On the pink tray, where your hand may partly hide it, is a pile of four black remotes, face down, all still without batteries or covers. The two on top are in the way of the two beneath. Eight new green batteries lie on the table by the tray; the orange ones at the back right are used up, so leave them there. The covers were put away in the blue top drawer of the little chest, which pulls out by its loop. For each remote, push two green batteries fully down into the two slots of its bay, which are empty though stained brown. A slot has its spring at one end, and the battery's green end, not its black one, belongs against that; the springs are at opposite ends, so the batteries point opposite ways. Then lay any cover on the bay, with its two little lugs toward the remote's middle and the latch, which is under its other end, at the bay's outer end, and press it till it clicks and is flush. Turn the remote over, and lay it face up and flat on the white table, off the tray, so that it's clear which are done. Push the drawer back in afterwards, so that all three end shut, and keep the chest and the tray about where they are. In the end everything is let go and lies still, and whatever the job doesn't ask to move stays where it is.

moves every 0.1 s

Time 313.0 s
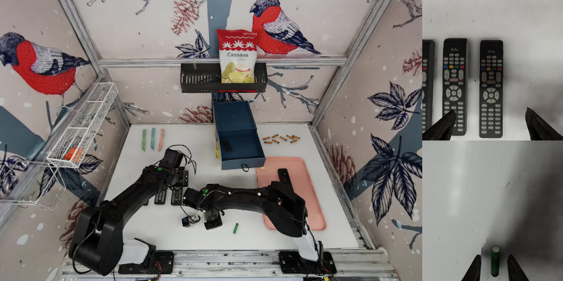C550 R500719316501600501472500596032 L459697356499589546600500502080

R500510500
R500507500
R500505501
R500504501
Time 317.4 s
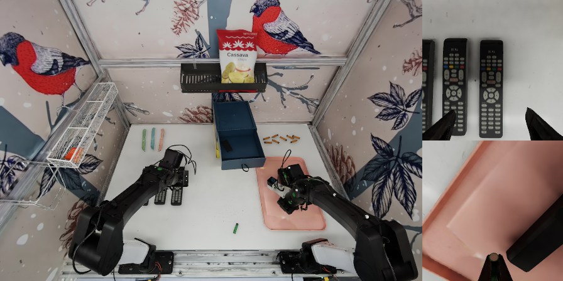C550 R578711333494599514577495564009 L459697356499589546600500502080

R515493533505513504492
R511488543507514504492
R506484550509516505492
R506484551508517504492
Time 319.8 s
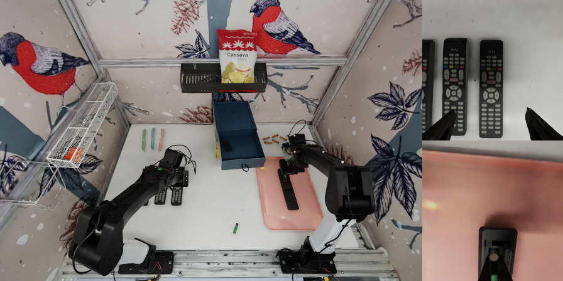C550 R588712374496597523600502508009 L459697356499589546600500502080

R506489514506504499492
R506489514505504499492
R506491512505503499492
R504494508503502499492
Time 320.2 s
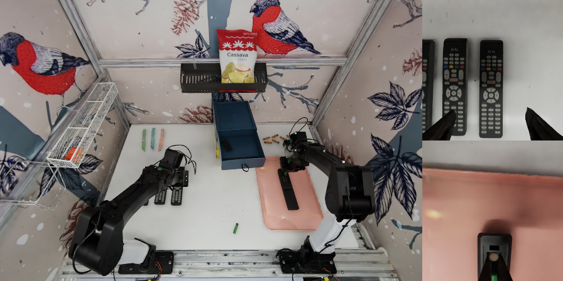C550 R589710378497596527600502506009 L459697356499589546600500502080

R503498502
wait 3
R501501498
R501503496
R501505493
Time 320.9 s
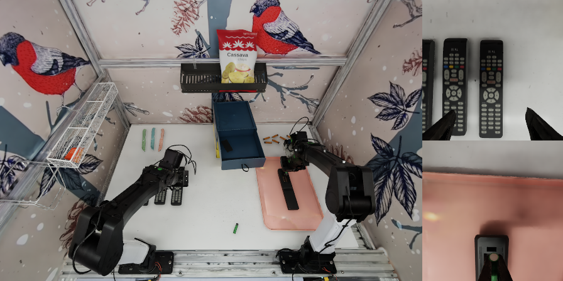C550 R590710378498596528600501505009 L459697356499589546600500502080

R501506492
R501507489498500499492
R501506489
R501506489
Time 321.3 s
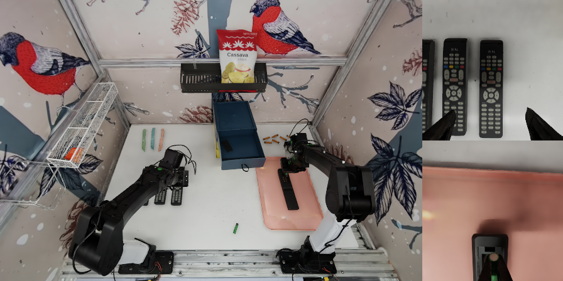C550 R590712377498596526600501504009 L459697356499589546600500502080

R501505489
R501504491
R501503494
R500504494
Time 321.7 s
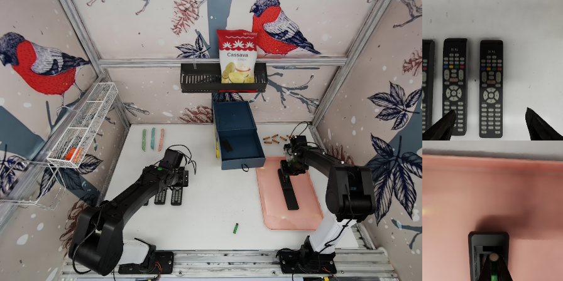C550 R590714375498597525600501504009 L459697356499589546600500502080

R500504494
R500502492
R500500490
R500499491
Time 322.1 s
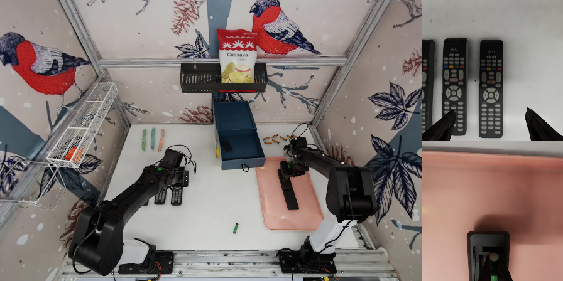C550 R591715374498597526600501504009 L459697356499589546600500502080

R500500491
R500500493
R500500493
R500499493
R499500493
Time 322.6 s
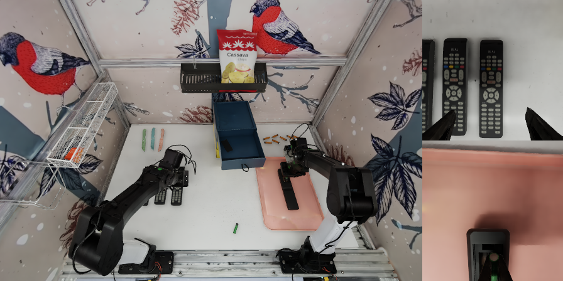C550 R591715374498596526600500504009 L459697356499589546600500502080

R499500494
R499499497
hold
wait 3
R500500499499500500514
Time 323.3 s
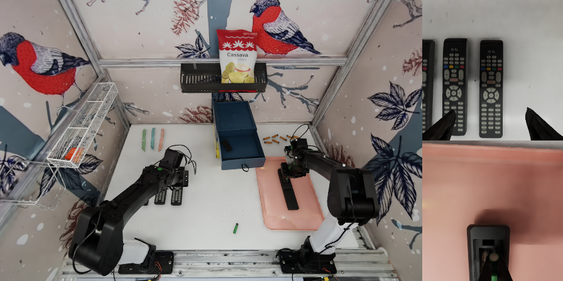C550 R591715373498596526600500504010 L459697356499589546600500502080

R500500499499500500507
hold
hold
hold
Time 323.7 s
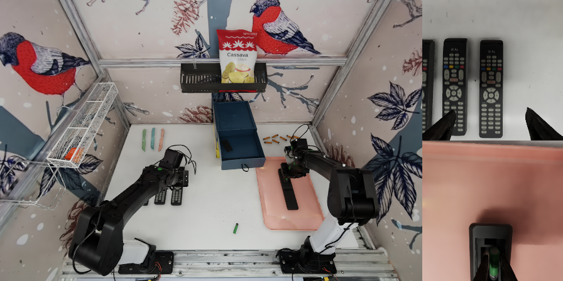C550 R591715372498597526600501504016 L459697356499589546600500502080

hold
hold
R500490501
R500481502
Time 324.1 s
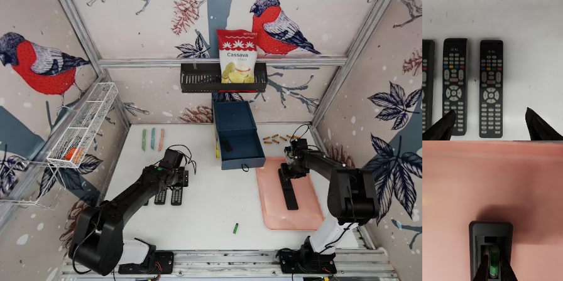C550 R591714372498597525600501504016 L459697356499589546600500502080

R500481503
R500486503
R500495499493500499500
R499500498484500499500
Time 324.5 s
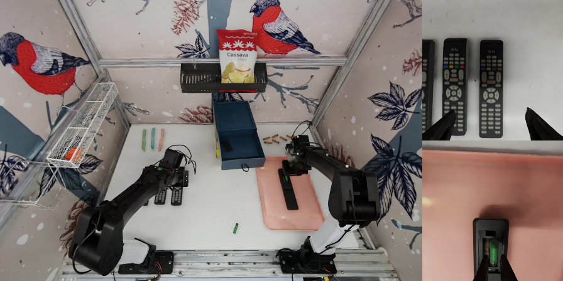C550 R591709373499597524600500504016 L459697356499589546600500502080

R500502499478500498500
R499509493473500498500
R498513483476500499500
R498511480483500499500
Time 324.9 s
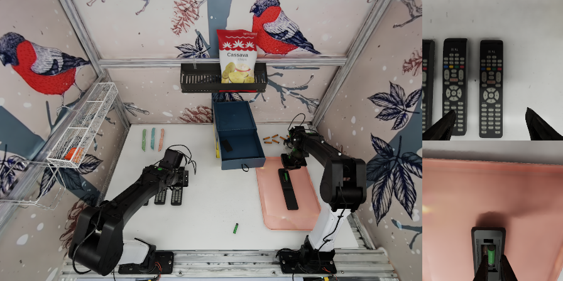C550 R591709376500600508600500504016 L459697356499589546600500502080

R498508481489500500500
R498507488493500500500
R498506493495500500500
R498506496496500500500
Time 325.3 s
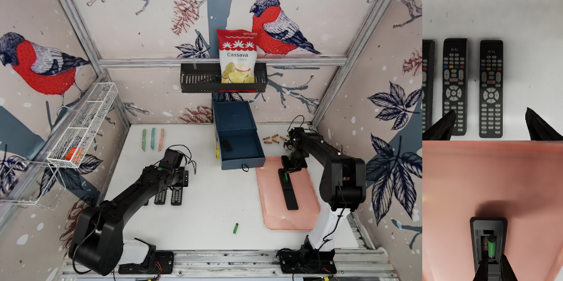C550 R591709373500600502600500504016 L459697356499589546600500502080

R498506497497500500500
R498505499
R499503500
hold
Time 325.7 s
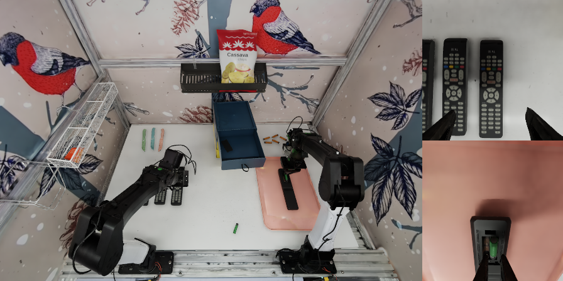C550 R591711372500600500600500504016 L459697356499589546600500502080

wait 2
R500502499500500500492
R500504498500501500492
R500506499
R500509498
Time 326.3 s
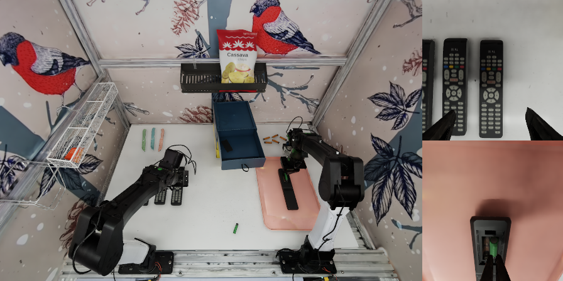C550 R591711372500600500600500504006 L459697356499589546600500502080

R500512497
R500512498
R500512499
R500512500
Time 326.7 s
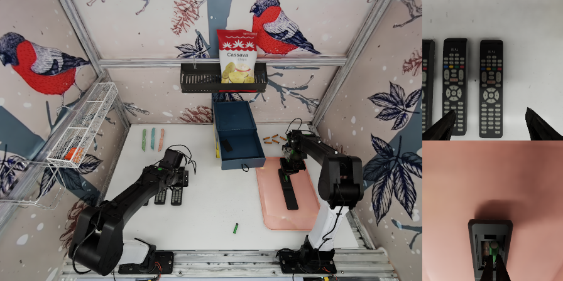C550 R591713372500600499600500504006 L459697356499589546600500502080

R500513499
R500512499
R500512498
R500513496499500500500
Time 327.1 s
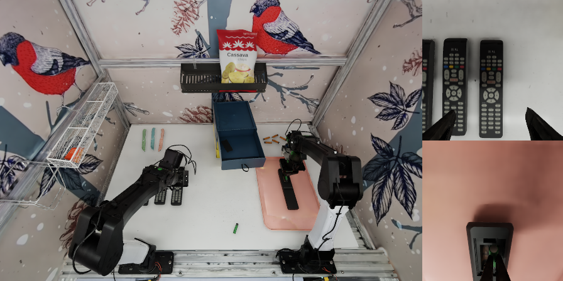C550 R591715372500600500600500504006 L459697356499589546600500502080

R500515495
R500517494497500500500
R500519493497500500500
R499521492496500500500
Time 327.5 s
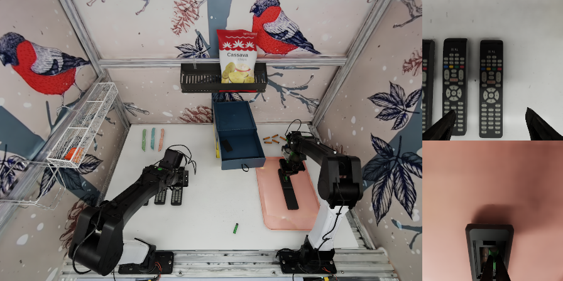C550 R591716372500600500600500504006 L459697356499589546600500502080

R499523490495500500500
R500522489495500500500
R500524488494500500500
R500527487494500500500
R500530486493500500500
R499532485493500500500
R500500500500500500500
hold
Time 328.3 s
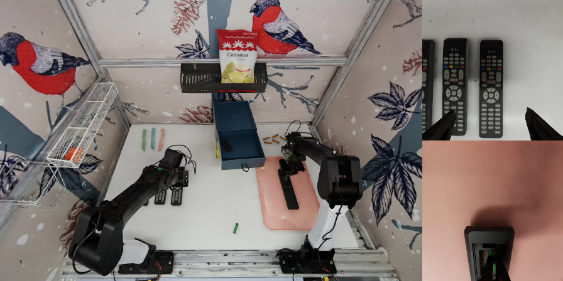C550 R591716372501600500600499504006 L459697356499589546600500502080

hold
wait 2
R499489497
R498476494501502500500
R494476480502504500525
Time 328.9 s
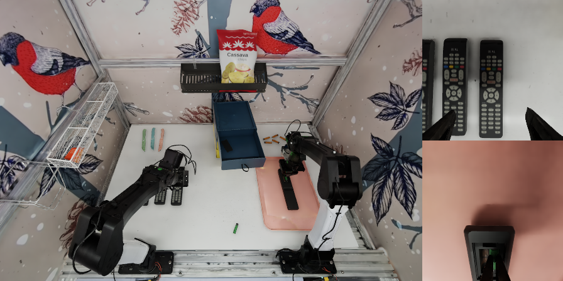C550 R590715371501600499600499503011 L459697356499589546600500502080

R490478467504505500525
R488483457505506499514
R487488457506507499500
R487492462507508499500
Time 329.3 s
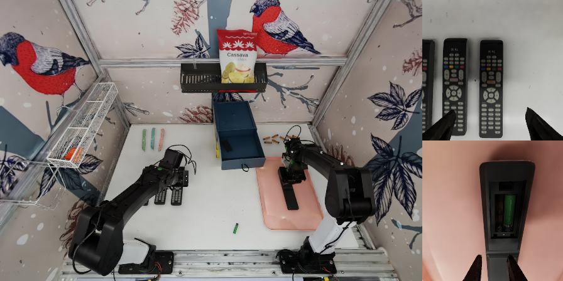C550 R586711356501600499600499500030 L459697356499589546600500502080

R488494464507508499500
R485494466508509499500
R483495467508509499500
R482496468507509500500
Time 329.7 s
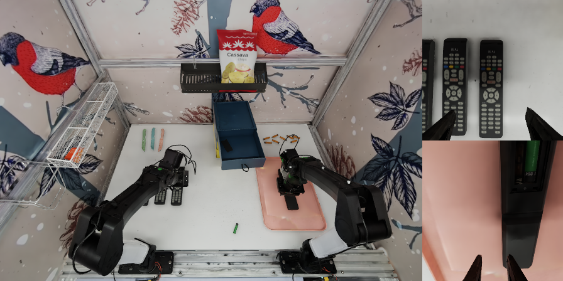C550 R581711345503600503600497495030 L459697356499589546600500502080

R479497470507510500500
R476498471507511500500
R474498472507511500500
R472499473507512500500
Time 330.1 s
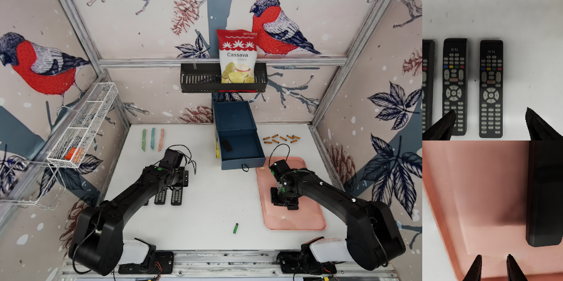C550 R571710332503600507600497491030 L459697356499589546600500502080

R472499475507513499500
R470500476506513499500
R483499485505512500500
R483499486505513500500
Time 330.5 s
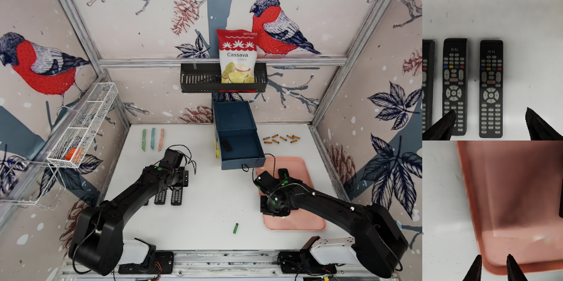C550 R561711325504599511599497486030 L459697356499589546600500502080

R480499485505513499500
R470499481506511499500
R467499483505513499500
R464496490506514500500
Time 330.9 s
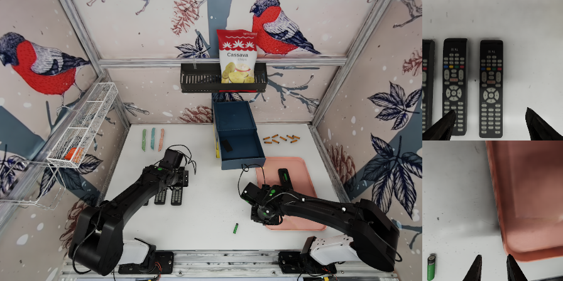C550 R550711318507599513598496481030 L459697356499589546600500502080

R462494494507514501500
R462494494507514501500
R463495494507514500500
R466496495507513499500
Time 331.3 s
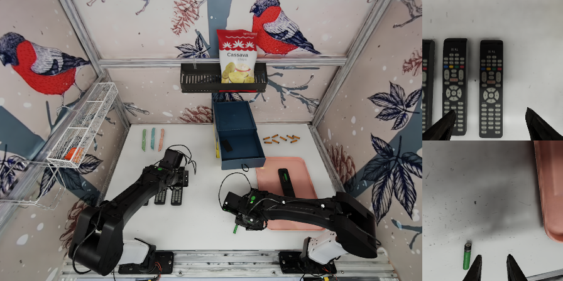C550 R535711314507598517596498473030 L459697356499589546600500502080

R478496498506511499500
R487499496505509499500
R493502495504508499500
R493504493504507498500
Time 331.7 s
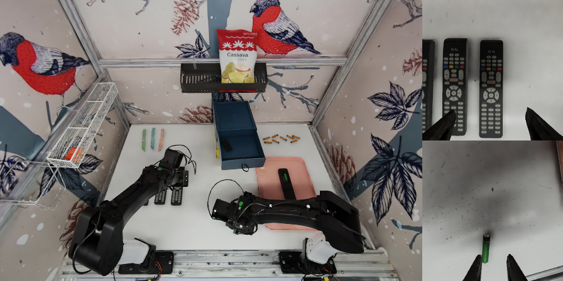C550 R529712311508598518594498466030 L459697356499589546600500502080

R493503494504506499500
R493501497504505499500
R494500499504504500500
R495500500504504500500
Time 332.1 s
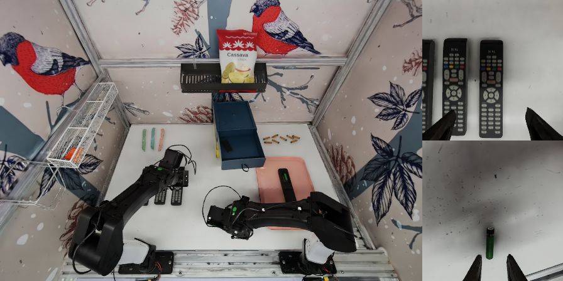C550 R526714308510598519593497463030 L459697356499589546600500502080

R496500500504503500500
R495500500504503500500
R494499501504503501500
R495499502504502501500
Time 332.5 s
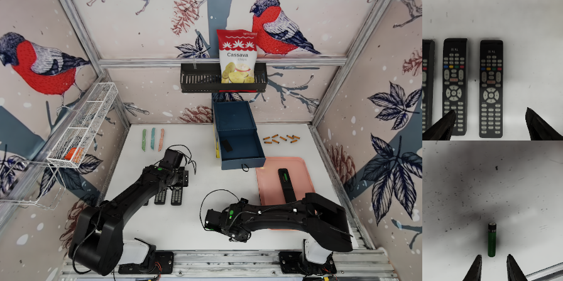C550 R524715307511597520592497462030 L459697356499589546600500502080

R498497504503502501500
R499497505503501501500
R499496505503501500500
R500496505503501500500
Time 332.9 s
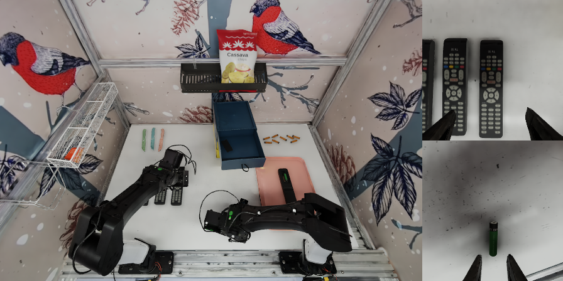C550 R524715307511597520592498461030 L459697356499589546600500502080

R500497505503501500500
R502497504
R502498502
R501498501
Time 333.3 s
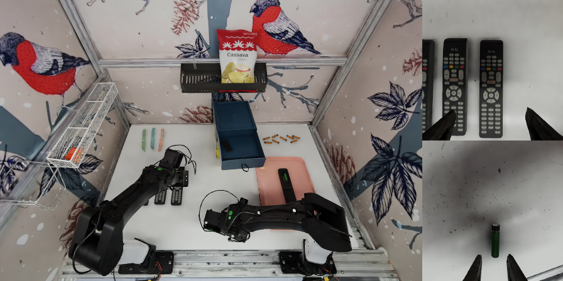C550 R524715308511597522592499460030 L459697356499589546600500502080

R501498500
R501499500
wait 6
R501502499
R501504499
R502507499
R502509498
R502512499
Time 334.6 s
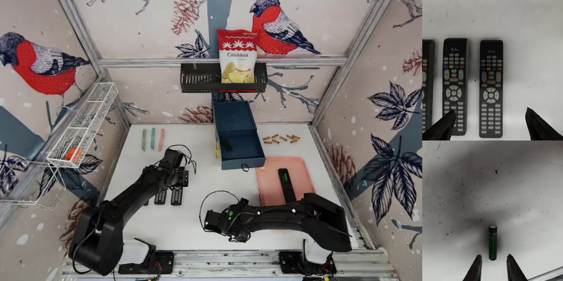C550 R525716307512597522592498460030 L459697356499589546600500502080

R499513499
R498512499
R498513500
R499515499
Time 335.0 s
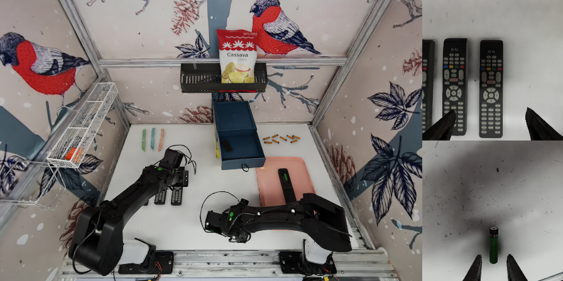C550 R524717308510597523592500460030 L459697356499589546600500502080

R500514499
R500513499
R500511499
R501510499
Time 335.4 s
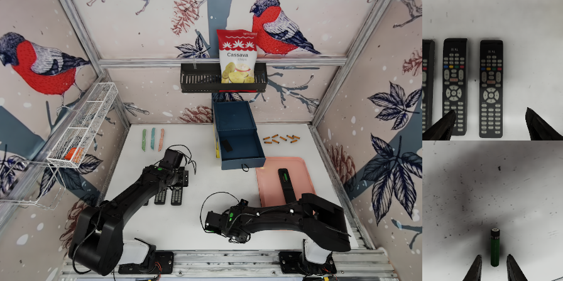C550 R524718308510597523592500460030 L459697356499589546600500502080

R501510499
R502510499
R502508499
R500504499
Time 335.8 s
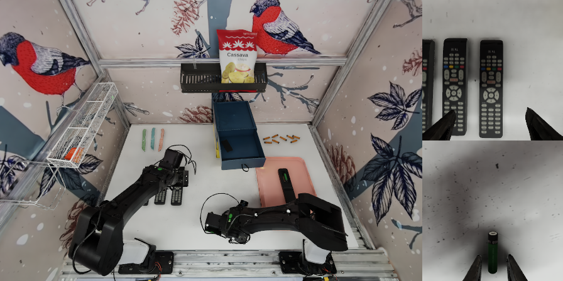C550 R525720307511597523592499460030 L459697356499589546600500502080

hold
hold
hold
hold
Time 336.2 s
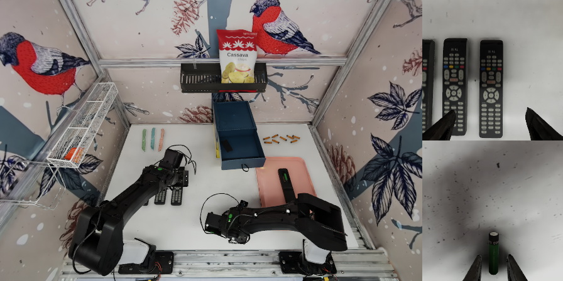C550 R525721307511597523592499460030 L459697356499589546600500502080

R500500499499500500470
R500500499499500500470
R500500499499500500488
R500500499499500500492
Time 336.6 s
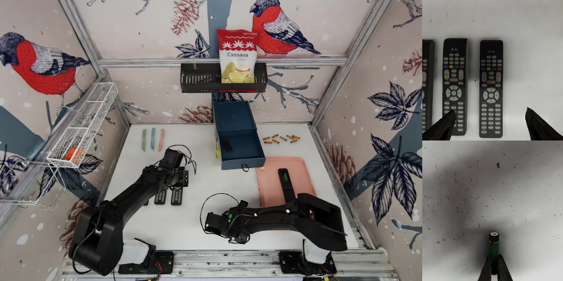C550 R525721307511597523592499460009 L459697356499589546600500502080

R500500499499500500492
R500500499499500500492
R500490499
R500480499
R503464501498498501492
R506450504499497502492
R521452509498496502492
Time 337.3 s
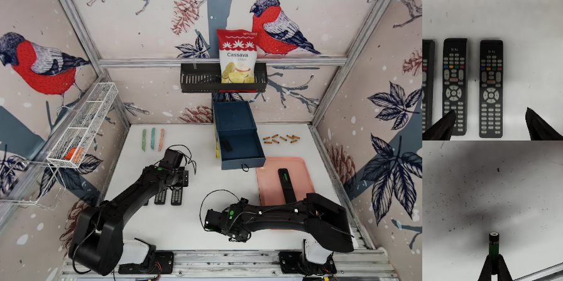C550 R524712308509597521592500461009 L459697356499589546600500502080

R534463514497494500492
R540478514497494498492
R544489513496492496492
R544494512496490497492
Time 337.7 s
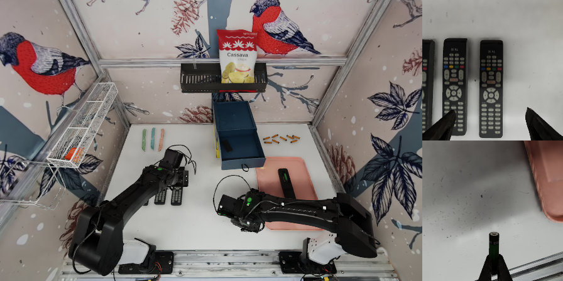C550 R535705313508598519593499463009 L459697356499589546600500502080

R544494515496489499492
R533494510498490500492
R530494511498489500492
R532496513497489500492
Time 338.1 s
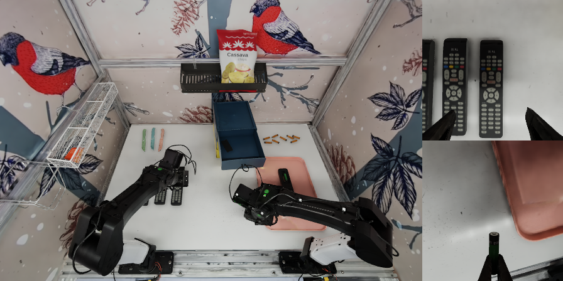C550 R547704318508598517595498468009 L459697356499589546600500502080

R539497518497490500492
R529496513498490501492
R526497514498488501492
R527498517497487501492
